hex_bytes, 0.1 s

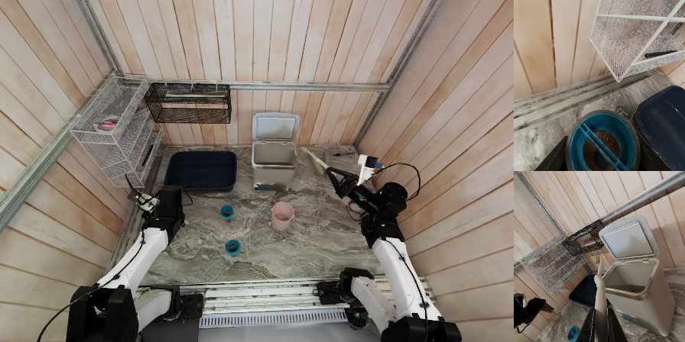R 260 531 423, -64 -5 76, 63 53 56, 9. L -369 692 385, -71 43 55, 47 -29 83, 57. Camera 865, 2 79 62, 100 -3 0

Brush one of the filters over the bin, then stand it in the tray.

8487A780A7E38505D8FFF7BE94A77972276D756D3A
